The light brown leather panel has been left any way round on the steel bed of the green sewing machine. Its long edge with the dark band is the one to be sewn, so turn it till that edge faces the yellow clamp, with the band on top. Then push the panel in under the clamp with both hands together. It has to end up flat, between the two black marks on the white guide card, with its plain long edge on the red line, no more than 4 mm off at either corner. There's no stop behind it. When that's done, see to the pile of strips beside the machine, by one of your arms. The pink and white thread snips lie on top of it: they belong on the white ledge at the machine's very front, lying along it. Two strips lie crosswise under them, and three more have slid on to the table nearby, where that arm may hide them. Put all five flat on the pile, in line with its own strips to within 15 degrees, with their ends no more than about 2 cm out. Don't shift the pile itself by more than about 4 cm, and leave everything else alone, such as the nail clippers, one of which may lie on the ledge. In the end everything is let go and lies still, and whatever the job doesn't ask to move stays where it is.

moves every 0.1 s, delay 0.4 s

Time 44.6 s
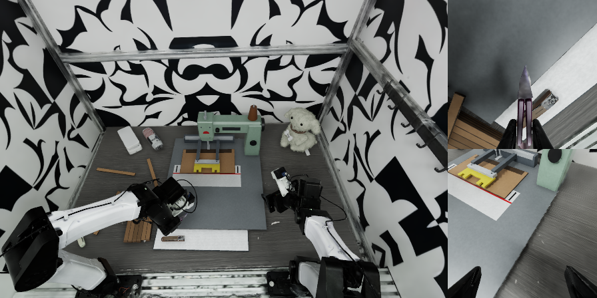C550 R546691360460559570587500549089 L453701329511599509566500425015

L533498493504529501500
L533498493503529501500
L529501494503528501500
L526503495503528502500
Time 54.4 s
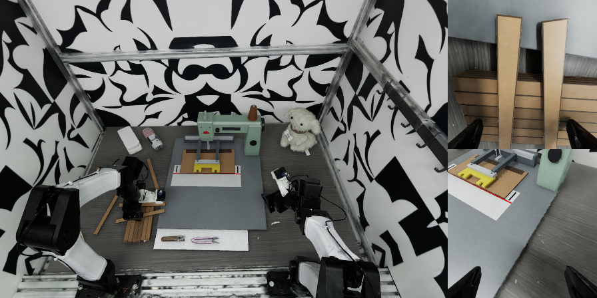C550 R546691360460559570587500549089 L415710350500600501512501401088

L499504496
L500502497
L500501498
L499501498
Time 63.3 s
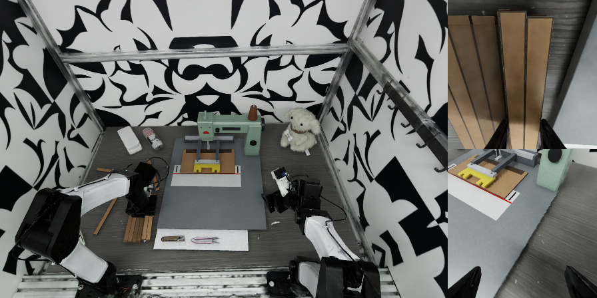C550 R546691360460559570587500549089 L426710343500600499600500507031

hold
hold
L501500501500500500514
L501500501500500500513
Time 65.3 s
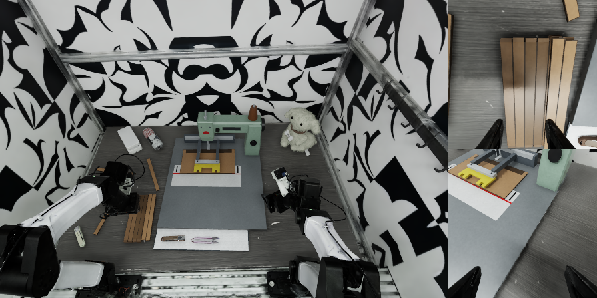C550 R546691360460559570587500549089 L411700344501599516600498505044

L472501502502512505500
L469501503502511505500
L472501504503510504500
L480501506503509503500
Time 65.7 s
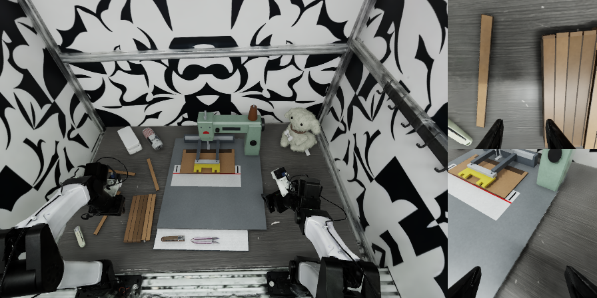C550 R546691360460559570587500549089 L398700343497599516600504496044

L483501507502508503500
L487501507502507502500
L488502507502506501500
L488501508502505501500
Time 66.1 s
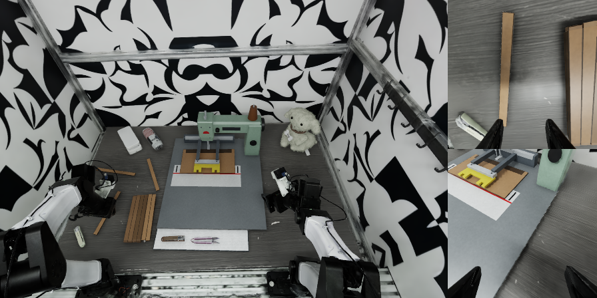C550 R546691360460559570587500549089 L388700342494598516599508489044

L489501508502505501500
L489500509502504501500
L489499510503504501500
L491499511503503501500
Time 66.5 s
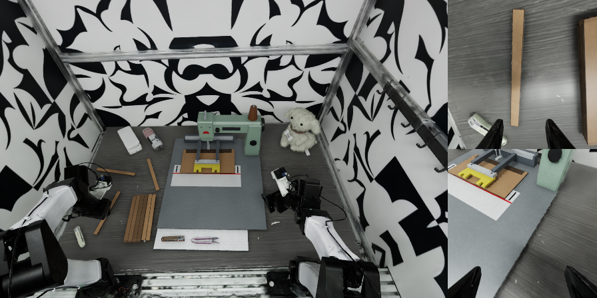C550 R546691360460559570587500549089 L384701342492598517598510484044

L493498511504503501500
L496498512504502500500
L496497511503501500500
L497498510503501500500
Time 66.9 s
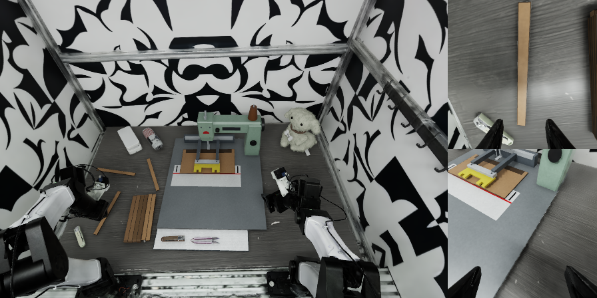C550 R546691360460559570587500549089 L381701341492598516598511482044

L497498510503501500500
L498498509
L499498507
L500499505
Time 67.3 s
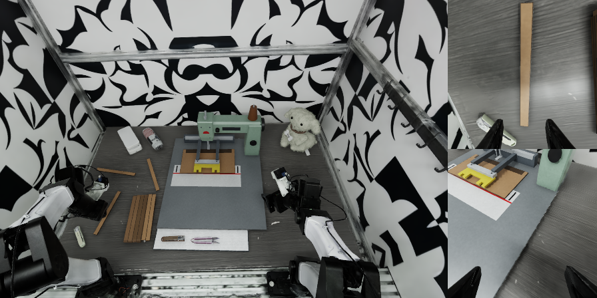C550 R546691360460559570587500549089 L381701341491598517597512480044

L501499502
hold
hold
hold
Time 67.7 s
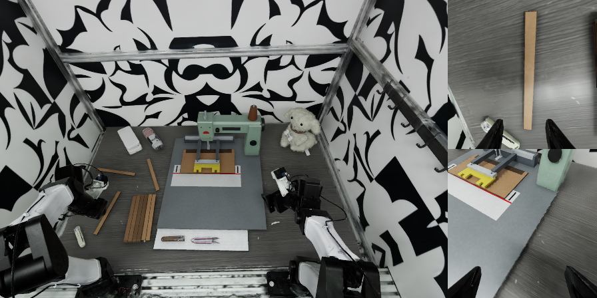C550 R546691360460559570587500549089 L380701343491598519597513480044

hold
L501509505496500498500
L502517510493499496500
L503526514489499495500
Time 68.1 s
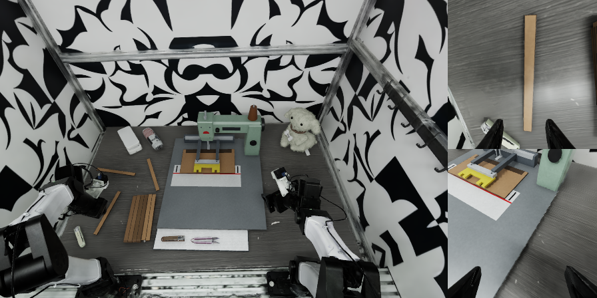C550 R546691360460559570587500549089 L380701344491598519597513480044

L505529515488498494500
L506525511490498495500
L505522506492498496500
L504518500493498497500
L504516499493499498500
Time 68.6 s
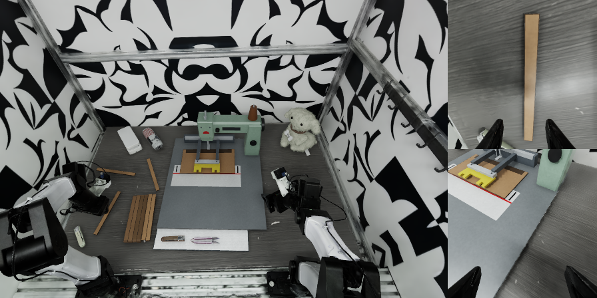C550 R546691360460559570587500549089 L379706347495599511598507479044

L504511499495499498500
L504506498497499499500
L504503497
L504503497
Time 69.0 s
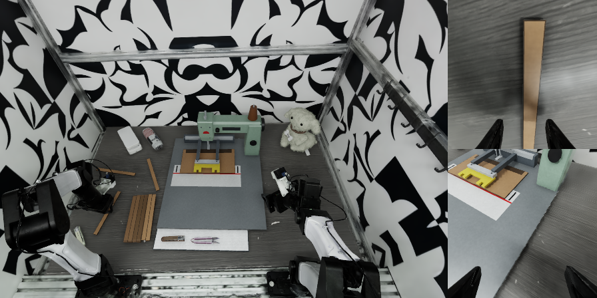C550 R546691360460559570587500549089 L380713350499600503598502480044

L504503497499499500495
L504503497498499500495
L504503496498499500492
L503503495498499500492
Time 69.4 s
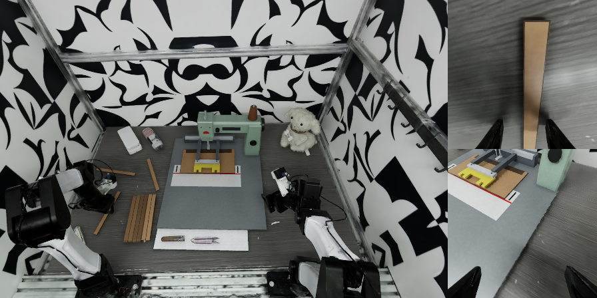C550 R546691360460559570587500549089 L380715350500600501598500479044

L501503495498499500492
L501503495498500500492
L501503495498500500492
L501502495498500500492
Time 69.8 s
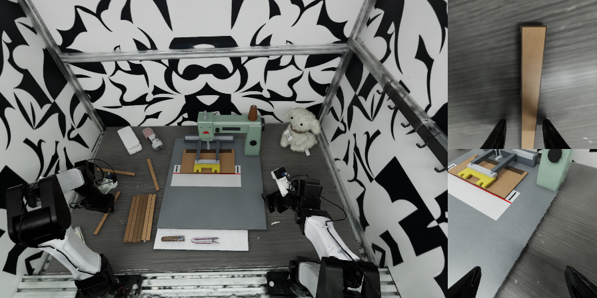C550 R546691360460559570587500549089 L380715351500600501598501480035

L500501497499500500492
L500501497499500500492
L499501498499500500492
L499501498499500500493
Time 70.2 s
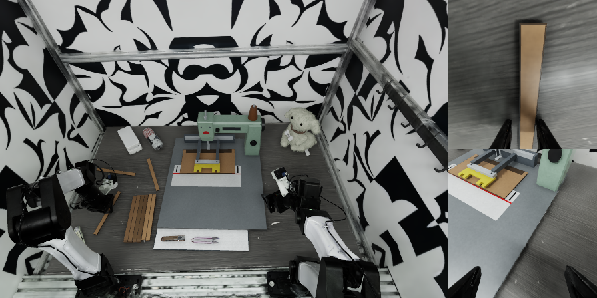C550 R546691360460559570587500549089 L381715350500600501598500481023

L499501498499500500495
L499501498500500500495
L500494498502500501506
L500487499505501502500
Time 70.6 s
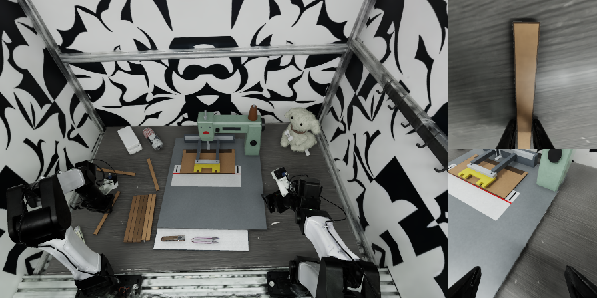C550 R546691360460559570587500549089 L381715350500600500598500481016

L506474498510500504500
L509460501515499505500
L519456504516496505500
L529460505514494503500
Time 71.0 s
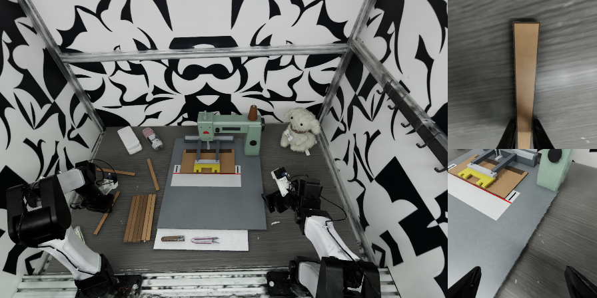C550 R546691360460559570587500549089 L381715350500600500598500481015

L530474501509493500500
L533485496504490498500
L536490495502487496500
L540491495502487496500
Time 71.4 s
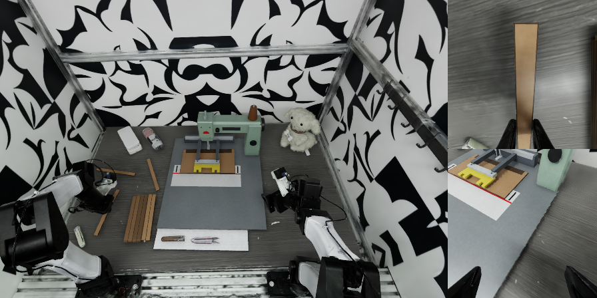C550 R546691360460559570587500549089 L385707348496599511598506481015

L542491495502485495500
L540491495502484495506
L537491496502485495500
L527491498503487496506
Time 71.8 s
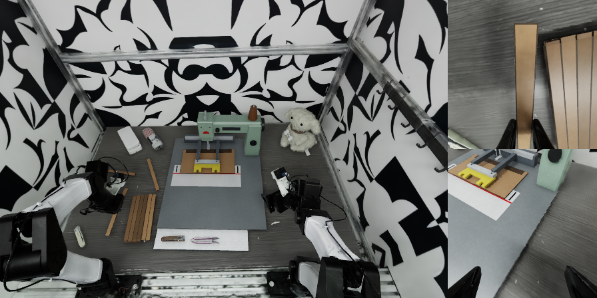C550 R546691360460559570587500549089 L396704346497599513599505485015

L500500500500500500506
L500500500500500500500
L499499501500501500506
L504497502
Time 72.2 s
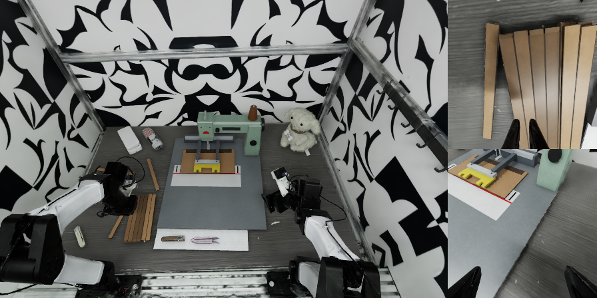C550 R546691360460559570587500549089 L411704343500600510600500496008

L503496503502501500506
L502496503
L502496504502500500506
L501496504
